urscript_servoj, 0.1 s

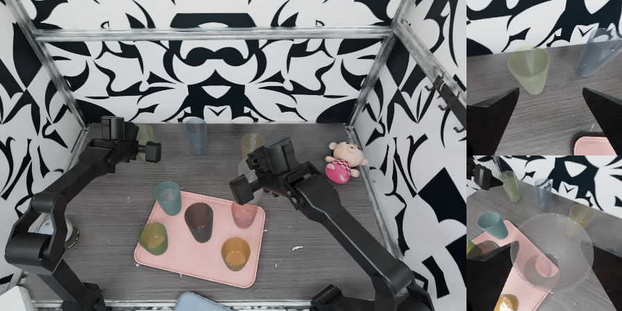R joints 31 71 67 -37 -1 -1, 313 -115 260, 64 40 -65, 53 -85 0, 78. L joints -6 99 74 -16 3 2, 484 244 167, 74 -13 -66, -17 -98 0, 86. Camera -123 -60 888, 62 0 -79, 0 -100 0
servoj([0.5399, 1.2415, 1.1769, -0.6399, -0.0117, -0.0152]) # right
rq_move(23) # right
servoj([-0.1091, 1.7296, 1.2846, -0.2786, 0.0487, 0.0415]) # left
rq_move(1) # left

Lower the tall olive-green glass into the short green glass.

servoj([0.6066, 1.2059, 1.1098, -0.6093, -0.0022, -0.0078]) # right
rq_move(90) # right
servoj([-0.0672, 1.8478, 1.4223, -0.2858, 0.0083, 0.0114]) # left
rq_move(0) # left
